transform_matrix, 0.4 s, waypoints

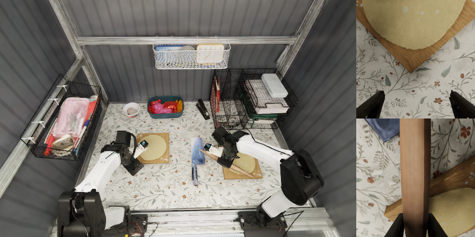R 252 -178 67, 8 -7 -99, 83 -54 11, 27. L 258 294 82, 27 -1 -96, -69 -70 -19, 88. Camera -117 65 882, 63 -1 -77, -2 -100 -1
right matrix: 0.546 0.834 0.085 0.252 0.838 -0.542 -0.068 -0.178 -0.011 0.108 -0.994 0.067; gripper: 0.027
left matrix: 0.671 -0.689 0.274 0.258 -0.714 -0.701 -0.013 0.294 0.201 -0.187 -0.962 0.082; gripper: 0.088

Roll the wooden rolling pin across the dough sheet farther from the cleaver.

right matrix: 0.268 0.950 0.161 0.252 0.963 -0.268 -0.025 -0.220 0.020 0.162 -0.987 0.076; gripper: 0.017
left matrix: 0.672 -0.688 0.274 0.258 -0.714 -0.700 -0.010 0.294 0.199 -0.189 -0.962 0.081
